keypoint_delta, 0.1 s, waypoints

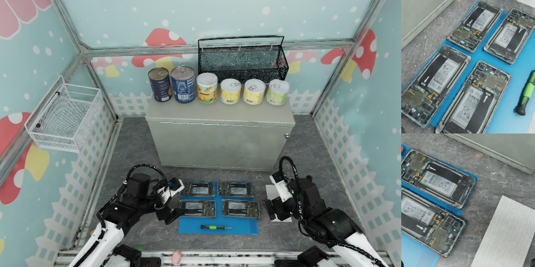R 248 743 293, -26 76 60, 92 0 40, 92. L -101 756 295, 70 62 36, 46 -1 -89, 92. Camera 908, -2 78 62, 100 3 0

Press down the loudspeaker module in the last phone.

done
